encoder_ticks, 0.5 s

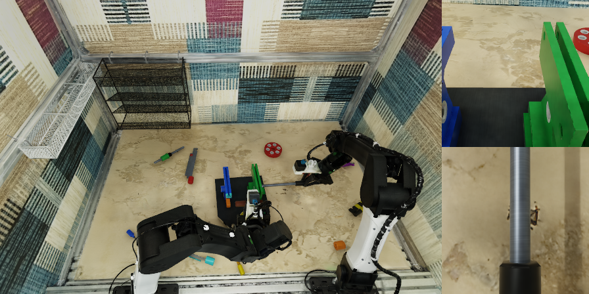R joints -6 113 83 -65 -30 -101, 354 -264 70, -2 50 -86, 100 4 0, 19. L joints -75 108 56 5 -70 -47, 252 -35 115, 96 1 -27, 1 -100 2, 12. Camera -147 70 872, 65 -2 -76, -4 -100 -1
1978,3332,2988,1312,1710,902,19,1189,3278,2686,2107,1257,1517,12

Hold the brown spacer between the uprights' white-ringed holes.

1978,3332,2988,1313,1710,902,4,1248,3346,2691,2158,1253,1526,0
